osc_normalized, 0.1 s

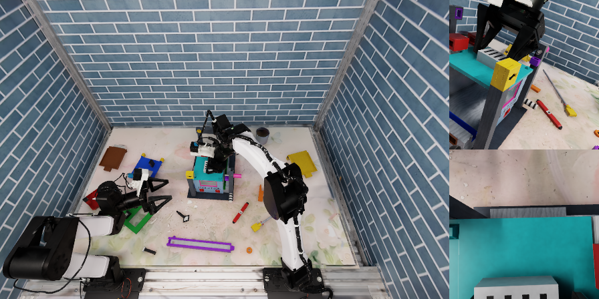R 384 -14 151, 7 51 -86, 100 -9 3, 61. L 265 140 164, 35 -94 -4, -88 -34 34, 94. Camera -120 -86 875, 63 1 -78, 0 -100 -2

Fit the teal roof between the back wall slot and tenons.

[0.003, -0.018, 0.031, 0.000, 0.000, 0.000, -0.31, 0.000, 0.000, 0.000, 0.000, 0.000, 0.000, -1.00]
